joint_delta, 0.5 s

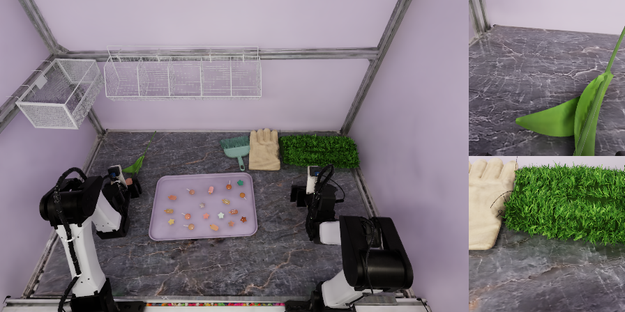R joints -3 90 22 45 -3 -3, 393 -318 88, 92 0 -39, 1 -100 3, 91. L joints 6 125 34 81 -6 -1, 458 369 41, 96 20 -20, 21 -98 0, 70. Camera -114 -61 857, 64 0 -77, 0 -100 -1

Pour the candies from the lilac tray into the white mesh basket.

R510356595169477599487 L481272454297496539501
